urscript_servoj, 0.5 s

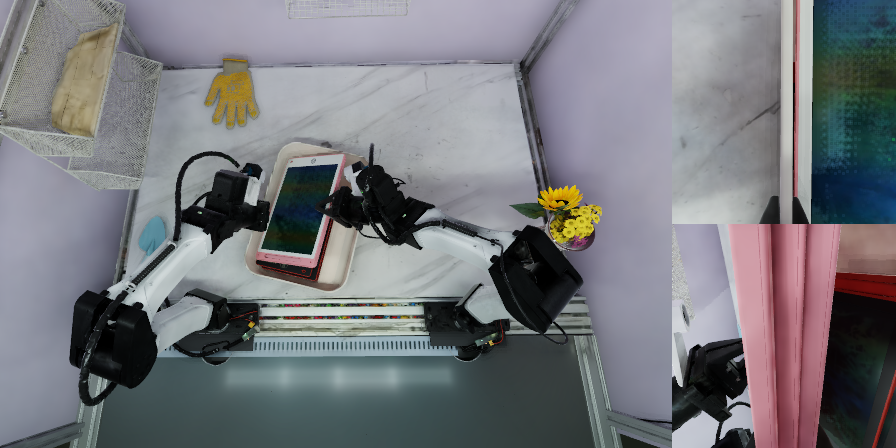R joints 45 89 45 8 -24 72, 243 42 119, 23 81 -54, -14 -52 -84, 16. L joints -19 69 36 -28 6 -8, 258 197 68, 41 -26 -87, -25 -95 16, 4. Camera -45 4 911, 30 1 -95, -1 -100 -1
servoj([0.7802, 1.5489, 0.7820, 0.1447, -0.4227, 1.2633]) # right
rq_move(211) # right
servoj([-0.3239, 1.2040, 0.6243, -0.4960, 0.1003, -0.1341]) # left
rq_move(244) # left

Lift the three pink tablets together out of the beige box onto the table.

servoj([0.7429, 1.3536, 1.0485, -0.4338, -0.4334, 1.1967]) # right
rq_move(255) # right
servoj([-0.3232, 1.2266, 0.5989, -0.4748, 0.1045, -0.1257]) # left
rq_move(255) # left
